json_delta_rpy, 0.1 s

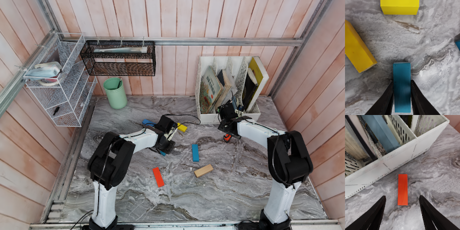R 450 -255 75, 52 -33 -79, -54 -84 0, 64. L 382 77 16, 32 -20 -93, -54 -84 0, 29. Camera -120 60 886, 63 -1 -77, -2 -100 0

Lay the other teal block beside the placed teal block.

{"left": {"position": {"x": -0.3, "y": -1.4, "z": 11.5}, "rotation": {"roll": 0.0, "pitch": 0.2, "yaw": 0.3}, "grip": 0.21}}
